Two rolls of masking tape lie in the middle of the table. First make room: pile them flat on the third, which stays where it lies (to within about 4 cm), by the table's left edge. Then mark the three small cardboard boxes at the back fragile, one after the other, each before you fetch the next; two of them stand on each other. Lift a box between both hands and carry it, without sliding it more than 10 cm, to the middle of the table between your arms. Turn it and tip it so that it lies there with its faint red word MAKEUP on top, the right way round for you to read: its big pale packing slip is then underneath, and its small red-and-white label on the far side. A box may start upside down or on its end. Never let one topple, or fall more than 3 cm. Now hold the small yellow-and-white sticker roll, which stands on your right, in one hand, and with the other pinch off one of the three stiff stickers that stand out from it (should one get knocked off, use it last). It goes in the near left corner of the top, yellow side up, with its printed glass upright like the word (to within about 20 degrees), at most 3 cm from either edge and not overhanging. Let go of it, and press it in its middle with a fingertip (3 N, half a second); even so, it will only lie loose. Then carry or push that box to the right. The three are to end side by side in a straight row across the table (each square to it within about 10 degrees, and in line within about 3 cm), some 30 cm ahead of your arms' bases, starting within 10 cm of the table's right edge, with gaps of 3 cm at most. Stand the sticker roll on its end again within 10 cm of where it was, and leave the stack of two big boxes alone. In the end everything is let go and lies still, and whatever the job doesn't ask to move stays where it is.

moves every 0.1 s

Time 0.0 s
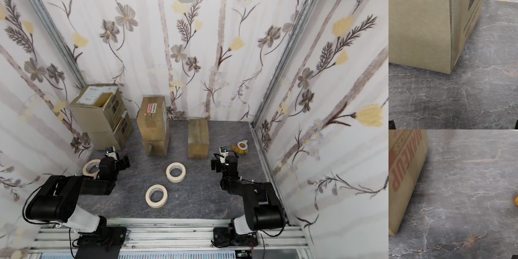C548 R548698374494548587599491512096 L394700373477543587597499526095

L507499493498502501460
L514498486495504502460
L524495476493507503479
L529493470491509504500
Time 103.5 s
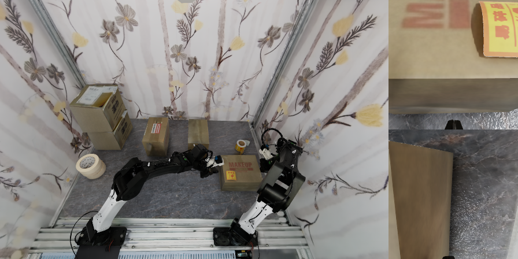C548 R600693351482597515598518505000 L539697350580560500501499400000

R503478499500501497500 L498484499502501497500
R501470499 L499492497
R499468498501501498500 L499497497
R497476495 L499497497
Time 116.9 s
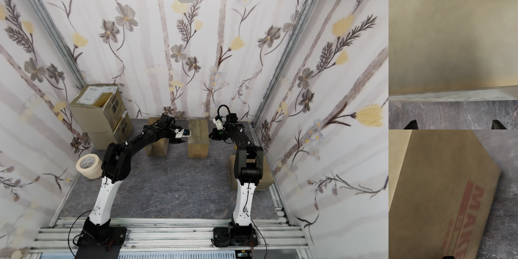C548 R531690407442572538581550529000 L492693407566566535499547412058

R470491501502497504500 L539486496503505493500
R465484498503495507500 L545479488504508491500
R468484497502495507500 L541477488504508491500
R468480494502493507500 L540470485505509491500
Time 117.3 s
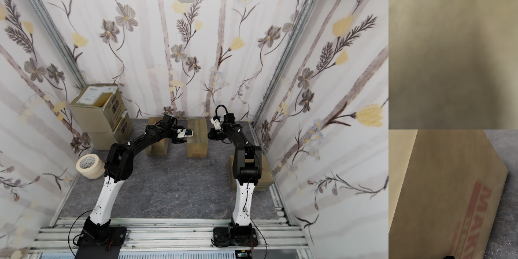C548 R528690407442571539581551529000 L494693408567566535500547412058

R466476491501491507500 L541463483505510491500
R468466490501491507500 L539456482505510491500
R469457489501492507500 L538449482505510491500
R469451488502492507500 L536444482505509491500
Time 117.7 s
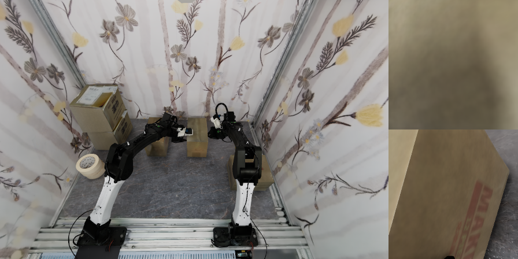C548 R528687407442572538581551528000 L494690408566567535500546411058

R469447486502491508500 L535439482505507492500
R467447480502490508500 L535438479507506491500
R464448474502489509500 L534437476508505490500
R463454471503489510500 L533440472509504489500
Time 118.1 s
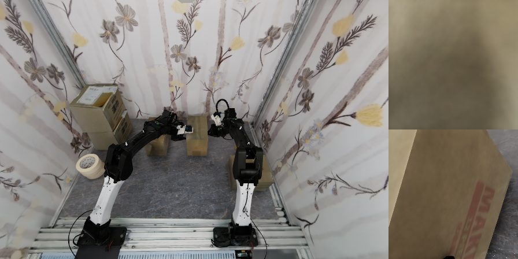C548 R528681406441572536581552528000 L494686407565568534501545411058

R463458475504489510500 L533440474510505489500
R465462481505489510500 L534440480512506489500
R466464483506489510500 L535439480513506488500
R464467480506489511500 L534442476513505488500
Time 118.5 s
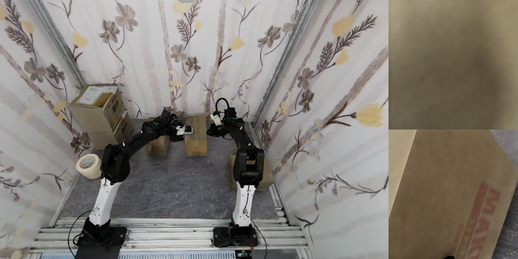C548 R526678403440572535580553529000 L493684404564568536503544410058

R465467480505489510500 L534441476513505488500
R467466484506490510500 L536439481513506487500
R468465488507490509500 L538439486514507487500
R467465485507490510500 L536440481514507487500
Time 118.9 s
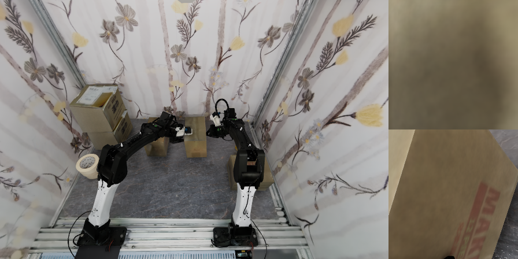C548 R525678402439571535579553530000 L492684402563568537505544411058

R467466484507490510500 L536441481513507487500
R467466485507490510500 L536440482513508487500
R468466488507490509500 L538440486513508487500
R466467483506489510500 L535441480513507487500
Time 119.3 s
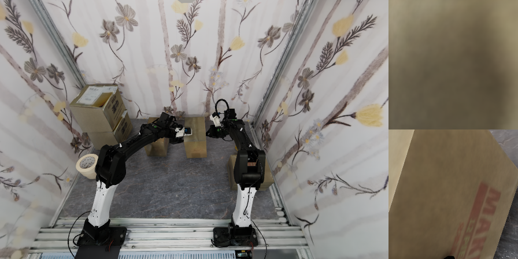C548 R525677401438571535579554531000 L491683401562568538505545411058

R464468477506488511500 L533441474513506486500
R464468478506489511500 L534441474513506487500
R466467483506490510500 L536439481514507487500
R469466488507490510500 L538439487515507486500
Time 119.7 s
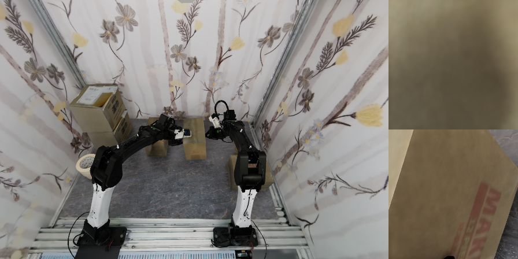C548 R524677398437570534578554532000 L490683397561569539507545411058

R466468482506489510500 L535441480514506486500
R464469474505488511500 L533441472514505486500
R464469475505489511500 L533440474514506486500
R467467481506490511500 L536438482514507486500
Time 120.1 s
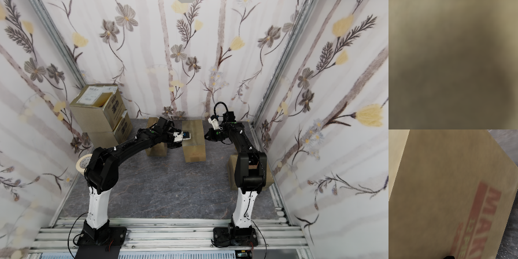C548 R522677395436569532576556533000 L489683393560569541509545411058

R469467487507490510500 L538438489515508485500
R467470480505489511500 L535441481514506485500
R464471471504488512500 L531442472514505485500
R465471472504488511500 L532441473514505486500
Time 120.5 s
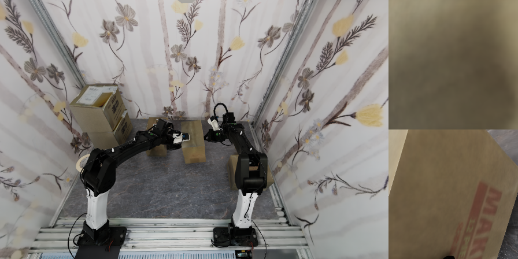C548 R521677392434569531575557533000 L488683390559569542511545411058

R467468479505489511500 L534438482514506486500
R470467486506490510500 L537438491515507485500
R467471477504489511500 L533442482514506485500
R465472468503488512500 L529442473514504485500
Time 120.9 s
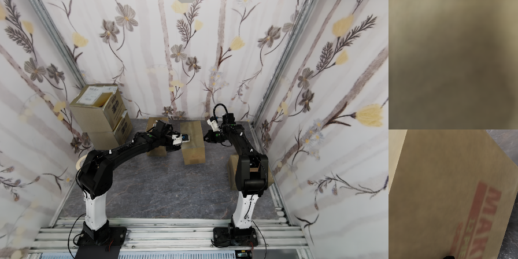C548 R520677390433568530574557534000 L487683387558569543513545412058

R462472459503487513500 L524442464514501485500
R465469468504488512500 L527439473515502485500
R465469469504488512500 L526438476515501484500
R464471467503487512500 L523441476515499484500
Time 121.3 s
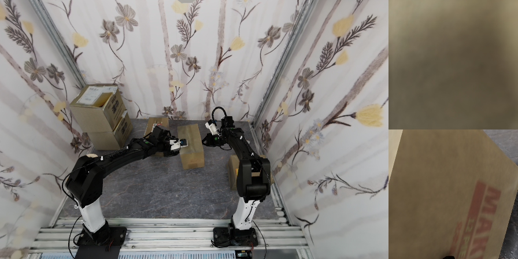C548 R517676383431567528572559537000 L484682379555569547517546413058

R461476457501485513500 L518445468514497484500
R459475453500484513500 L515444465514495484500
R458474453500483514500 L513443467514494483500
R458475455499483514500 L511446469513493484500
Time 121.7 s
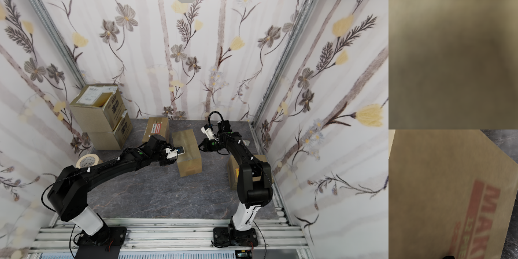C548 R511677374427565520567563540000 L478682366550570552524546415058

R458477455498483514500 L509450471512492484500
R459481458496483513500 L508453473512491485500
R459483459495483513500 L506456475511490485500
R459482462495483513500 L506456479511490484500
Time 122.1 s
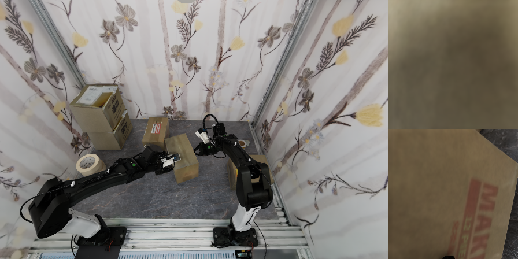C548 R504677367423563512561566544000 L473681355542570558533548418058

R459482464494484513500 L506457481511490484500
R459481466494484513500 L505458483511490484500
R459480467494484513500 L504459484510489484500
R460481467493483513500 L504460486510489484500
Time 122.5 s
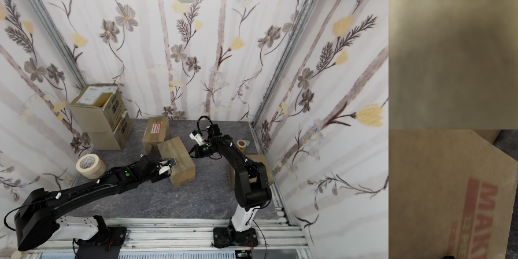C548 R498677362421561504555569548000 L467681347535569563542549423058

R460481467493483513500 L504461487510488484500
R461481467493483512500 L503462489511488484500
R461481466492484512500 L502463489511487484500
R461480466492484512500 L501463491511487483500
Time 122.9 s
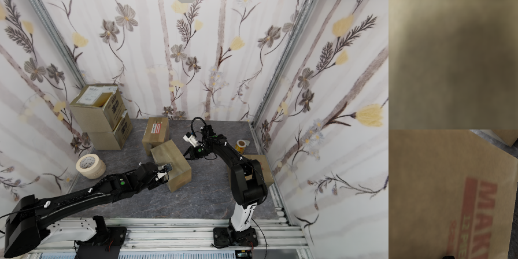C548 R491678359419559495548571551000 L462682341527569567549550429058

R461481466491484512500 L501463492510486483500
R462481465491484511500 L501463493510486483500
R462481464490484511500 L500463493511485483500
R463482463490484510500 L501463493511485482500
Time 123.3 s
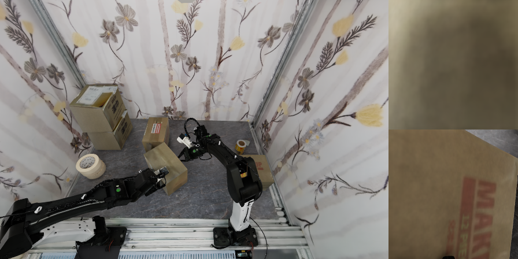C548 R483678356419557487542573553000 L457681335519568570556551435058

R462482462489484510500 L501462493512485481500
R462482462490483511500 L501466494512484482500
R462482462490483511500 L500470495511484482500
R462490461490483511500 L502479496511484483500
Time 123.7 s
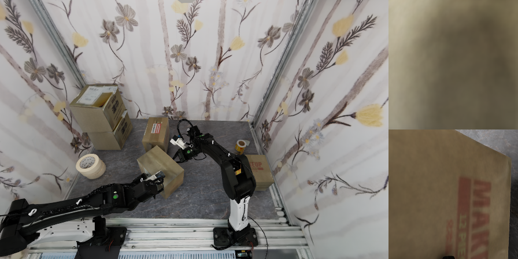C548 R476680353419555479537575555000 L453681329511567573563552442058

R462497460490484511500 L505486497512484483500
R469508462490486509500 L512493501512487481500
R474516465490489508500 L518497506512490479500
R482517468490491507500 L520498509511494479500
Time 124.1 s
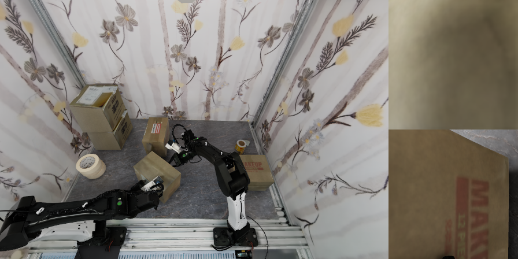C548 R472688351421555474534575556000 L450689325505568573566553447058

R486515472490493507500 L522495511512496480500
R488504478491494507500 L519488511512495482500
R492502482492494505500 L516484510512496484500
R498500491494496502500 L508483504510496488500
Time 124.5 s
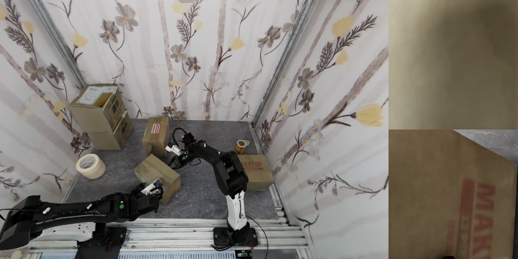C548 R471691351419552472530577556000 L450694324505566575568552449058

R502500498496498500500 L501485500508497491500
R503499500497499499500 L500485499506497492500
R506496503 L498481497506497493500
R509492506499500499500 L497479496505497495500
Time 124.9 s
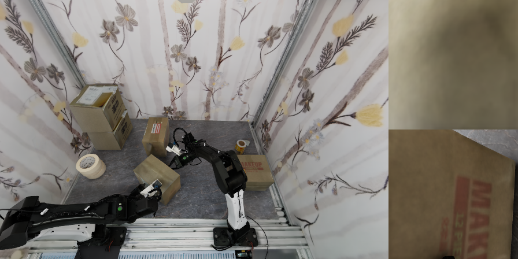C548 R472692351420552470530578555000 L449693323507566575569551449058

R509490507 L496478496505497496500
R509489508501501499500 L496478498505496497500
R507490507 L498478499506497496500
R506491505 L500479498506498496500
